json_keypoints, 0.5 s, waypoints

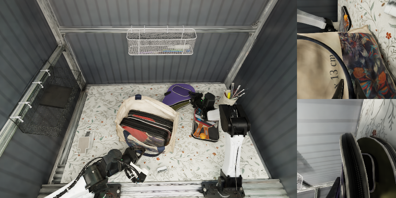R 579 -243 76, 90 37 -22, -20 -9 -98, 23. L 152 92 151, 54 -76 -35, -13 34 -93, 15. Camera -118 63 893, 63 -1 -78, -2 -100 -1
{"right": {"points": [470.2, -287.7, 101.6, 582.8, -241.0, 96.9, 574.3, -244.8, 54.6]}, "left": {"points": [86.8, 183.8, 193.2, 149.3, 98.2, 134.3, 154.0, 86.2, 167.3]}}

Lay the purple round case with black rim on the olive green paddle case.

{"right": {"points": [471.1, -285.6, 103.2, 587.9, -237.2, 113.4, 569.2, -244.6, 34.1]}, "left": {"points": [87.4, 184.1, 193.5, 150.7, 95.9, 141.5, 153.3, 89.1, 160.1]}}
